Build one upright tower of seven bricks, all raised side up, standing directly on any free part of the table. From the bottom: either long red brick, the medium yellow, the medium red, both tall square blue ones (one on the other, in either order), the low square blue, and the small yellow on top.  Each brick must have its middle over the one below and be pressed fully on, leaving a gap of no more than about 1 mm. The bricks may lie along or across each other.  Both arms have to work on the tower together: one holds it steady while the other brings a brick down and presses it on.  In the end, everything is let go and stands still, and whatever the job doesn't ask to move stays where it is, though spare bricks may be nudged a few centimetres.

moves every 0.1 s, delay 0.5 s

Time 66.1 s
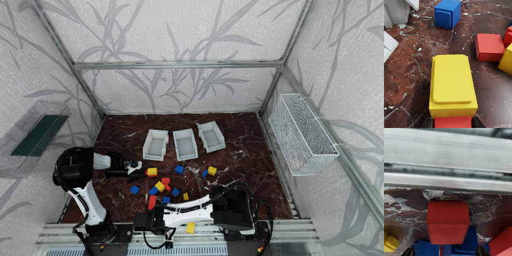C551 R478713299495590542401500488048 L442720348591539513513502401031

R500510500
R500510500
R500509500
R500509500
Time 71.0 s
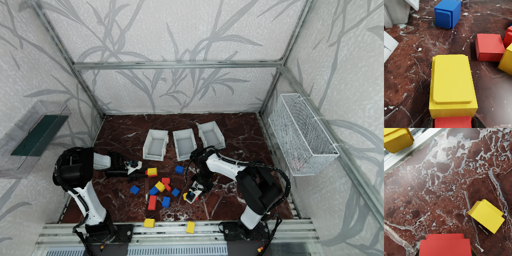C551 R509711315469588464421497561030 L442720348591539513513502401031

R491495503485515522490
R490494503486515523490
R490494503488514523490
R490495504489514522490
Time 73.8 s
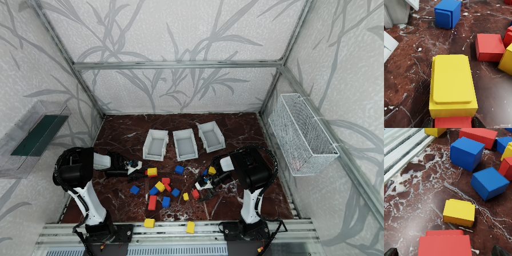C551 R506716318421547461454497589075 L442720348591539513513502401031

R505501504512504472500
R505501506513504472500
R505500507514504473500
R506500508515504473500
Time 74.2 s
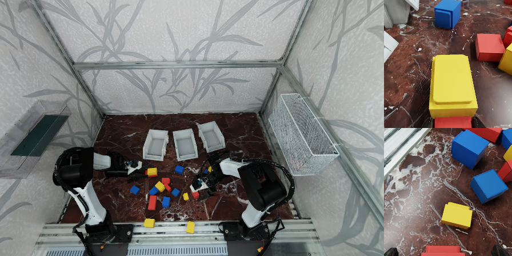C551 R505712317432566467451493587075 L442720348591539513513502401031

R506498509516504473500
R506497509517504474500
R506497510517504474500
R508499509516504474500
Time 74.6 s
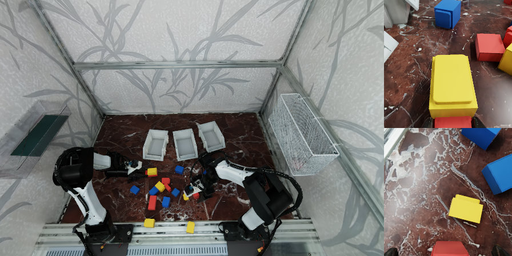C551 R506714316452584475450497587075 L442720348591539513513502401031

R508500509516504473500
R508499509516504473496
R508498509517503473500
R508497509517503474491
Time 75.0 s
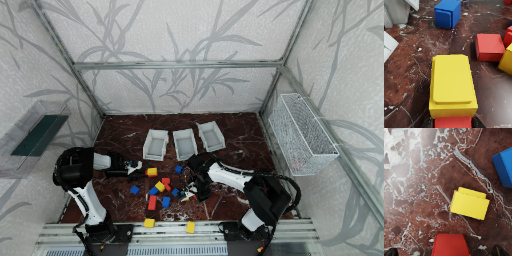C551 R506714316475596487450499586075 L442720348591539513513502401031

R509496508517503474493
R509495508514502478493
R509494508512502483500
R509493507509501489500
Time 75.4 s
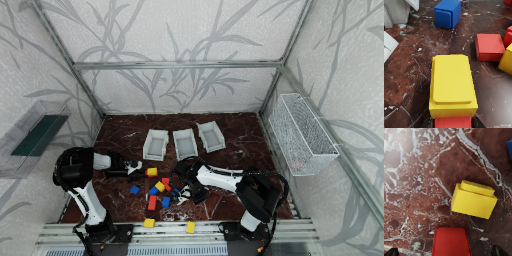C551 R506715316501600500450501587073 L442720348591539513513502401031

R507493506507500493500
R504493504505499496500
R502494504504499497500
R500494503504498498500
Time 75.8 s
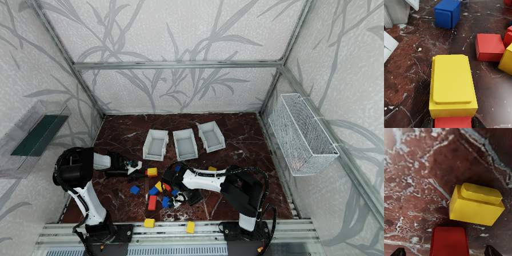C551 R507717317523597511451502587063 L442720348591539513513502401031

R500495503503498498500
R500496502503498499500
R501497502
R501498501
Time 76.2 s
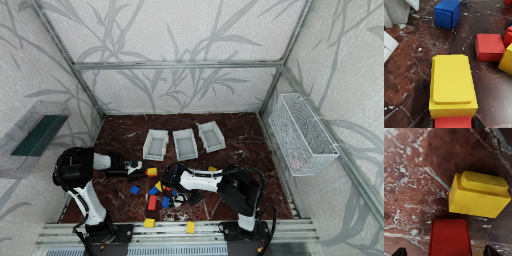C551 R509716318529595514453501588062 L442720348591539513513502401031

hold
hold
hold
R500499500499500500460
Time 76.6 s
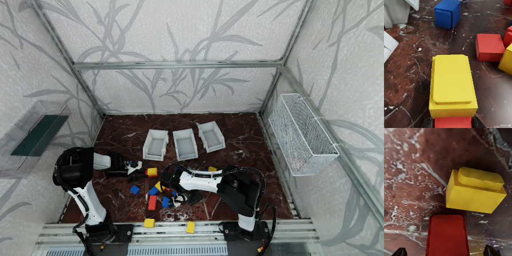C551 R509715318530594517452499588062 L442720348591539513513502401031

R500500500499501500460
R500500500499501500460
R499500501499501500470
R499500501499500500470
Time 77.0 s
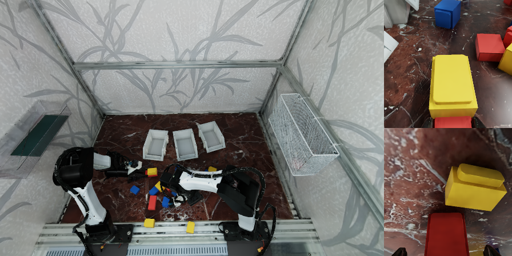C551 R509715319531593518452499588062 L442720348591539513513502401031

R499501500499500500470
R500495500499500501490
R499488500
R495480504497501506490
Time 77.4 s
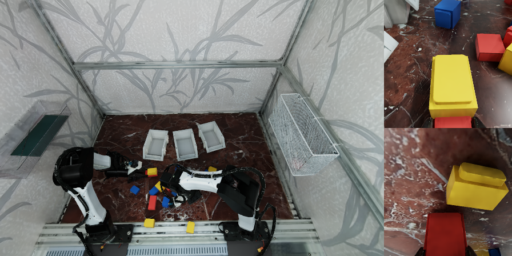C551 R509715319531593518452499588030 L442720348591539513513502401031

R490475507495502511490
R486477512493503517490
R482481514491503521490
R478486513490502524490
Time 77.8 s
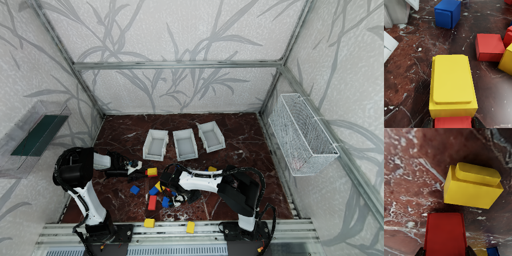C551 R509714319531593518452499588030 L442720348591539513513502401031

R472487514490501527490
R467486515491501529490
R464484516492501531490
R463483517493501532490
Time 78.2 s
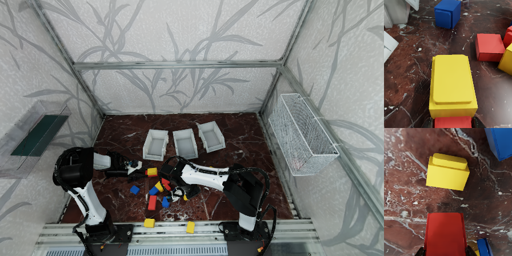C551 R506708322523597513456499590030 L442720348591539513513502401031

R463482517493501533490
R461480518494501534490
R461478518495501534490
R460478518496501535490
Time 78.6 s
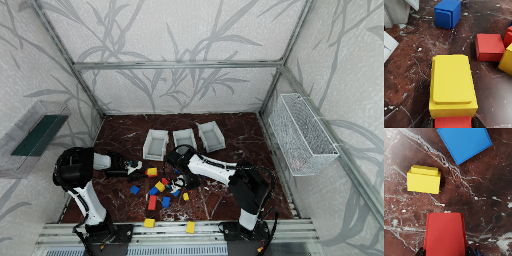C551 R501706326504600500462501592030 L442720348591539513513502401031

R461478519496501535490
R461479519496502535490
R463481517495502534490
R465484516494501534490
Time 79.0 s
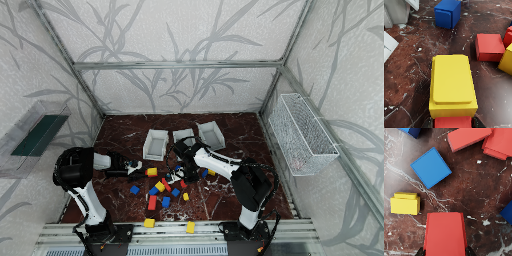C551 R495704331479597491467501594030 L442720348591539513513502401031

R465485516494502533490
R466485517494502534490
R466482517495502534490
R466479519496502535490
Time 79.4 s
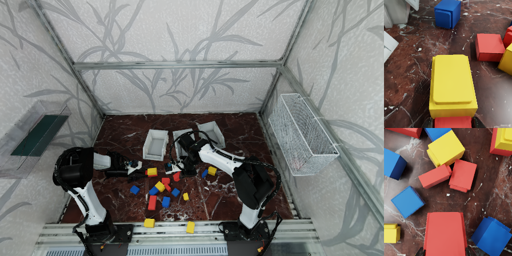C551 R486699336453587488471498596030 L442720348591539513513502401031

R467477520497502535490
R468476520498501535490
R470474520499501535490
R472473519500501534490
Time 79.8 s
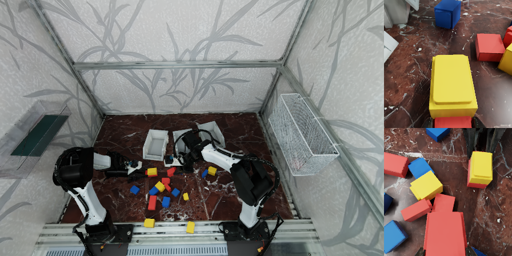C551 R479697341431571485477498597030 L442720348591539513513502401031

R474472517501501533490
R478474512502500526490
R483477507502499520490
R484484500501498513490
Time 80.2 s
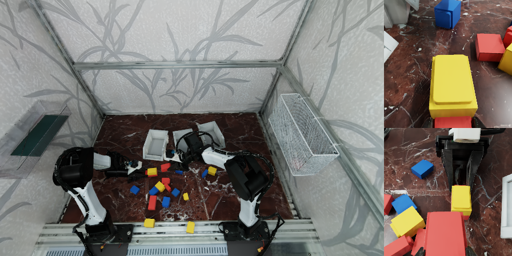C551 R470696346414550486483499599030 L442720348591539513513502401031

R483494496500498508490
R483500493499497505490
R484501493500498503490
R486497498501499503490
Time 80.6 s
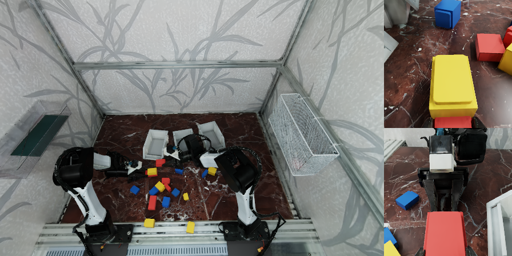C551 R463694351405529489489501599030 L442720348591539513513502401031

R487495501502500504490
R487498502502500503490
R487501501501500502490
R487500500
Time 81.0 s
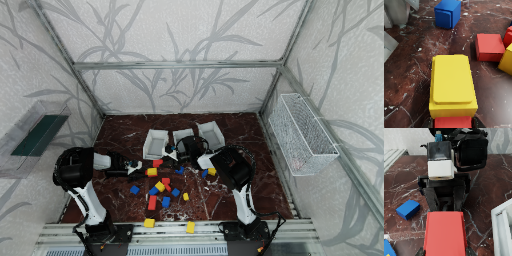C551 R460696350404526486488507599030 L442720348591539513513502401031

R487499500501500502490
R490498501502500503490
R490498502502500503490
R491498502502500503490
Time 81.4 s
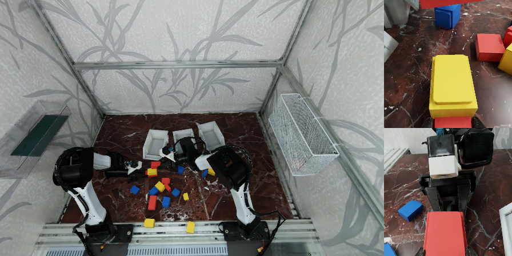C551 R457698349405527485487510599030 L442720348591539513513502401031

R489498501501500502490
R489498500
R491496501502500503490
R493495501503500503490
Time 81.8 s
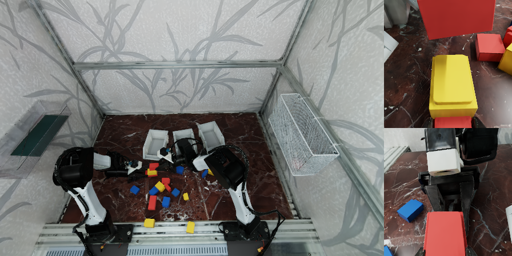C551 R455700348405528484487513598030 L442720348591539513513502401031

R495494502503500504490
R495493502504500504490
R495493502504500504490
R495492502504500504490
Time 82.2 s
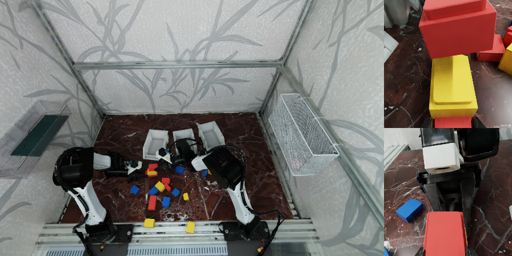C551 R453702348406529484488515598030 L442720348591539513513502401031

R495492502504500504490
R496492502504500504490
R497493503503500503490
R498496502502500502490
R499498501
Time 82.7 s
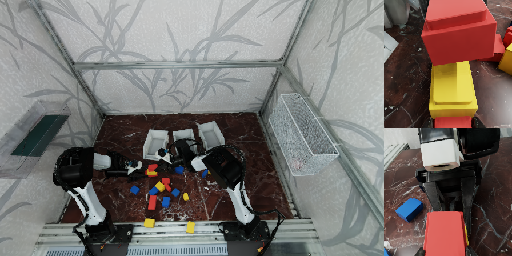C551 R453703347406530484488516598031 L442720348591539513513502401031

hold
hold
hold
hold
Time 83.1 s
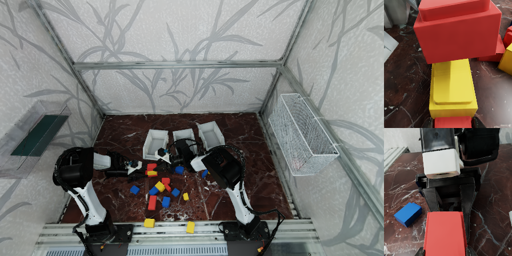C551 R452701348405527484488513598031 L442720348591539513513502401031

hold
hold
hold
hold
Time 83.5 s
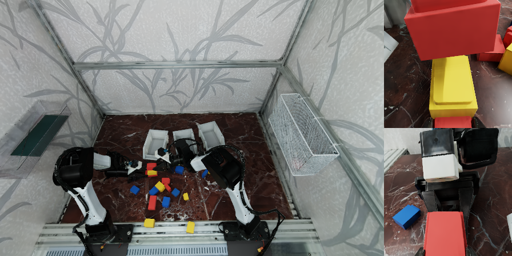C551 R451700348405526485488512599031 L442720348591539513513502401031

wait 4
R499506500
R498512500498499499490
R496515501
R495511502499499499490
R495505502
R495499502501499501490
R497500501
R497501501500499500490
R498500500
